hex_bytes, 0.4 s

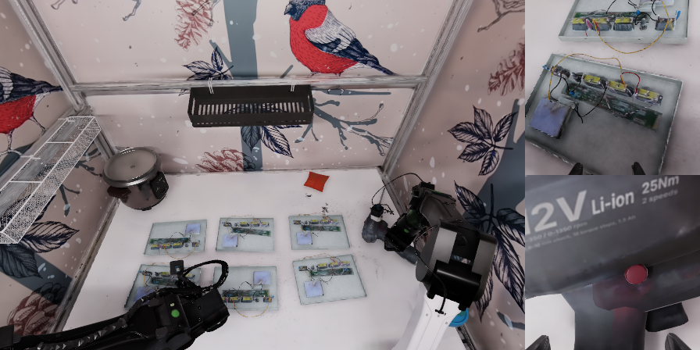R 433 776 451, -8 99 11, 71 -2 71, 71. L -239 708 254, -38 65 65, 92 26 28, 27. Camera 807, -1 71 70, 100 1 0

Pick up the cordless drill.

7FE7F880A800800800343800800800800800800B6F
